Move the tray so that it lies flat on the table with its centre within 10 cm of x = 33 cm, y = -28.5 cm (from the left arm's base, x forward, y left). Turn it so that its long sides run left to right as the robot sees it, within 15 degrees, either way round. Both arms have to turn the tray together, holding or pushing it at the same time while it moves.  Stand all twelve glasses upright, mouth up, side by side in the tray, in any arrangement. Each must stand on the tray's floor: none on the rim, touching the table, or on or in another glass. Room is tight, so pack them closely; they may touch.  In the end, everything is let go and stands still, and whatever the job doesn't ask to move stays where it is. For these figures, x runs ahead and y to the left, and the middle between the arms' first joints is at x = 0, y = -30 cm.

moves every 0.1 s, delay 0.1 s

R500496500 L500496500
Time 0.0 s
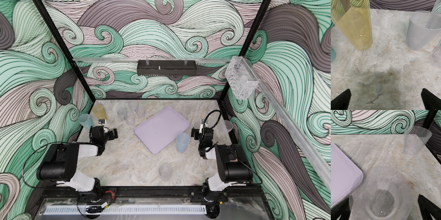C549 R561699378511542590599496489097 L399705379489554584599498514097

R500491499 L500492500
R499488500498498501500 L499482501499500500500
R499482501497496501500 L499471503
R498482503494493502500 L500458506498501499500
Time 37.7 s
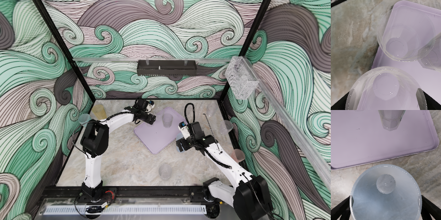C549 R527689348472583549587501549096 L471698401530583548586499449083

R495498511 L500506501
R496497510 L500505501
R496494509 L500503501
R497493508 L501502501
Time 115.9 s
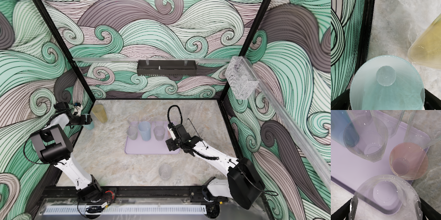C549 R511694351471580553587500549083 L355695393497583555600499508095

R504519495497500498490 L500498513
R504517495497500498490 L501498509
R504515495497500498490 L502497507
R504514495497500498490 L503497506
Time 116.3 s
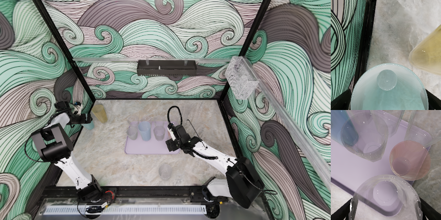C549 R511695351470580553587500549083 L355695395496583555600498509095

R504515494496500497490 L503497506
R504513494497500498490 L503498506
R503508496 L502498505
R502504497 L501498504
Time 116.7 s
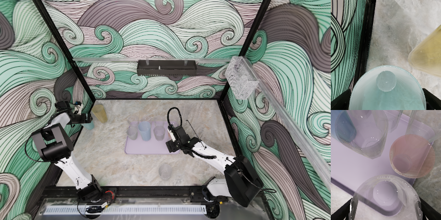C549 R512699350472582550587500549083 L355695396496582556600499509095

hold
R499498501
R499498501
R499498500
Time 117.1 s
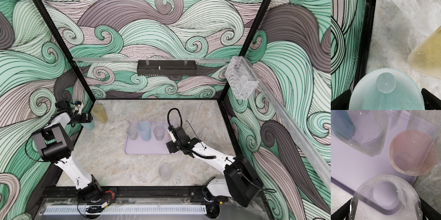C549 R512699350472582550587500549083 L355695396496582557600499508095

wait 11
R500499501500500500515 L501501499500500500476
R500499500500500500515 L500500499500500500476
R501497500500500500511 L500500499499500500487
R501495499 L500500499499500500493
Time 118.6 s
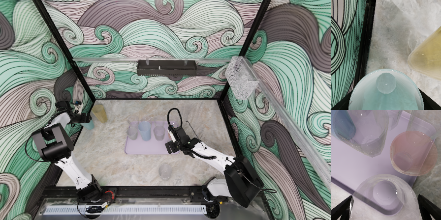C549 R512698350472581551587500549096 L355695397496582557600499508079

R502492498 L500496499500500500493
R503489496 L500492499500500500493
R504485494 L502482497
R505482493497500498500 L504473495
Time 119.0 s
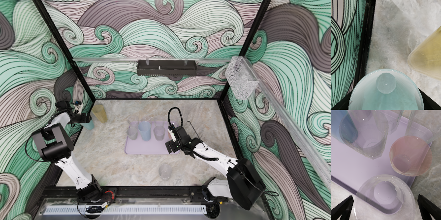C549 R512694350470580553587500549096 L355694396496583556600499508079

R505481487497500498500 L512466486
R505481481496500497500 L520460477
R505486475495499497500 L529460470
R505491474495498496500 L535466466
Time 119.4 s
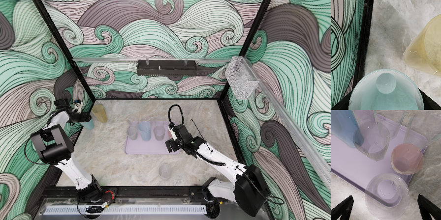C549 R511686346469579553587501550096 L360686393497582557600499508079

R506496475495498496500 L535478466
R505500475495497496500 L535489467499500500490
R503500475496497496500 L535493468
R502501475496497496500 L536493469500501500490
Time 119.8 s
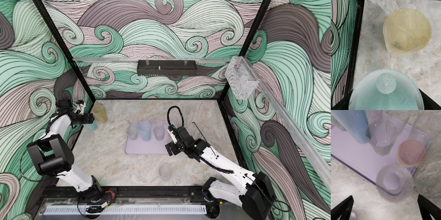C549 R511683339467579551584501554096 L372682384498583556600499506079

R503504482496498496500 L524492477
R505506483496498496500 L523492478501503501490
R504507481496498496500 L526495477501506501490
R502506476497496496500 L536498472500509501490
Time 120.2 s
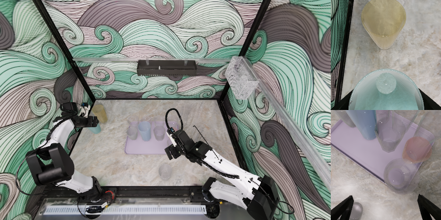C549 R509681334465579550582501557096 L381681377500583556600498502079

R504508481497497496500 L527496478501507501490
R505511481496498495500 L527495478501509501490
R506515479495498494500 L529497477501511501490
R504516475495496494500 L538500472500515500490
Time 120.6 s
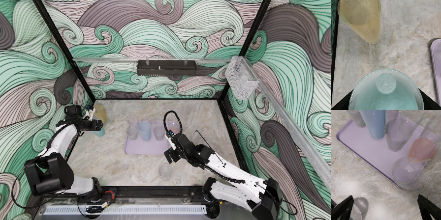C549 R507679329461578549579501561096 L390680372504583556600499494079

R507515481496498494500 L530499478501512500490
R507515482496498494500 L530499478501513499490
R506515480496497494500 L533501478501514499490
R505516476496496494500 L542502473500517499490
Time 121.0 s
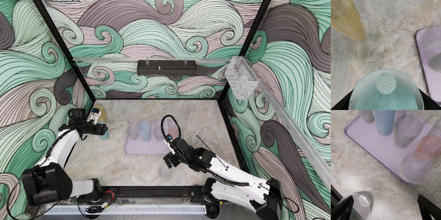C549 R506679323459579546576502565096 L399680366511583555598500481079

R507515482496498494500 L532500479500514499490
R507515483497498494500 L531501479500513499490
R507516482497498494500 L533503478500513499490
R505516477497496493500 L541505474500515499490
